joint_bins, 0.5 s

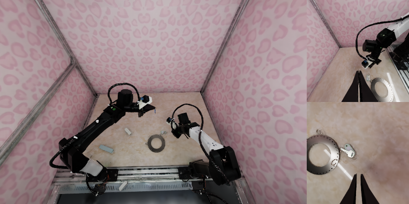R joints 13 75 43 -34 -15 -30, 268 -196 70, 31 35 -89, 73 -69 -2, 9. L joints -34 90 84 -19 44 28, 307 -44 333, 16 -94 -31, -98 -11 -18, 2. Camera -101 -45 888, 63 0 -77, -2 -100 -1

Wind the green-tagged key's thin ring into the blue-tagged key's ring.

129 133 118 142 130 130 26 129 127 127 128 129 128 0
